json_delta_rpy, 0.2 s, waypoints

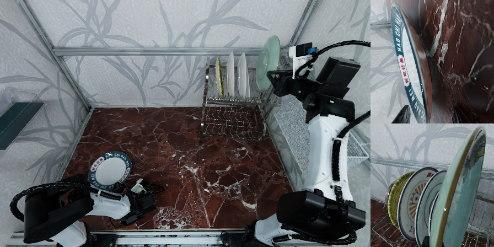R 446 -356 465, 88 43 -18, 43 -90 -9, 6. L 211 239 27, 72 53 -44, -37 -24 -90, 40. Camera -49 -59 799, 64 0 -77, 0 -100 0

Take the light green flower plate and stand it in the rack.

{"right": {"position": {"x": 41.6, "y": 1.4, "z": -26.8}, "rotation": {"roll": -0.6, "pitch": 3.0, "yaw": 0.0}, "grip": 0.00}, "left": {"position": {"x": 11.0, "y": 2.7, "z": -2.0}, "rotation": {"roll": -1.4, "pitch": -0.5, "yaw": 0.6}}}
